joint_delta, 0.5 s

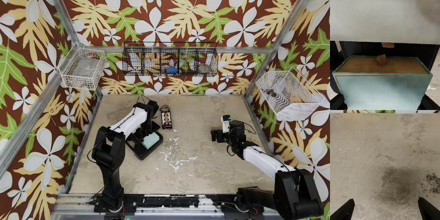R joints 7 73 34 0 0 3, 352 -253 100, 75 10 -66, 10 -99 -5, 94. L joints -24 108 87 -69 1 -68, 323 164 93, -2 0 -100, 69 -72 -2, 91. Camera -117 67 883, 63 0 -78, 0 -100 0

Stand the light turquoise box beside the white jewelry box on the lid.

R500500500500500500499 L497500529473498497503
